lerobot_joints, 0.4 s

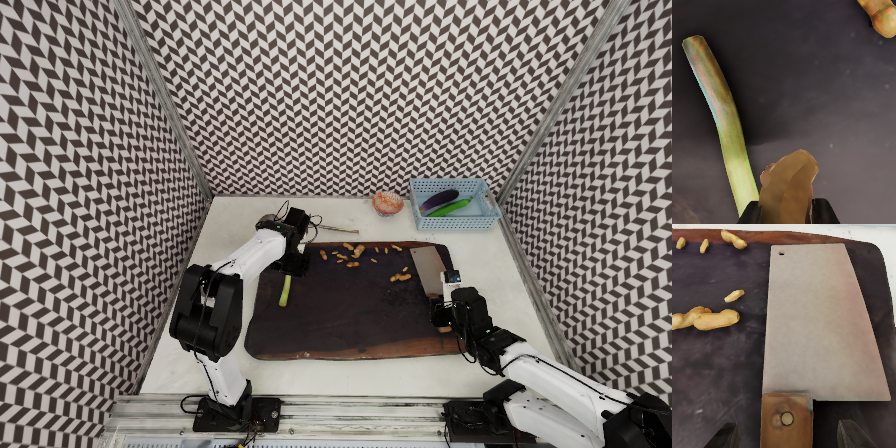R joints 25 58 16 2 14 11, 276 -217 79, 77 10 -62, 14 -99 0, 54. L joints -19 102 75 -51 -1 -7, 353 192 87, 19 -4 -98, -21 -98 0, 26. Camera -101 74 865, 63 0 -77, 1 -100 1
{"right_j1.pos": 25.4, "right_j2.pos": 57.8, "right_j3.pos": 16.4, "right_j4.pos": 2.4, "right_j5.pos": 13.6, "right_j6.pos": 10.6, "right_grip.pos": 57, "left_j1.pos": -18.7, "left_j2.pos": 101.9, "left_j3.pos": 75.2, "left_j4.pos": -51.5, "left_j5.pos": -1.2, "left_j6.pos": -6.6, "left_grip.pos": 27}

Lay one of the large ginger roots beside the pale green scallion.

{"right_j1.pos": 25.4, "right_j2.pos": 57.8, "right_j3.pos": 16.4, "right_j4.pos": 2.4, "right_j5.pos": 13.6, "right_j6.pos": 10.6, "right_grip.pos": 57, "left_j1.pos": -11.1, "left_j2.pos": 96.5, "left_j3.pos": 66.7, "left_j4.pos": -46.0, "left_j5.pos": -1.6, "left_j6.pos": -6.8, "left_grip.pos": 16}
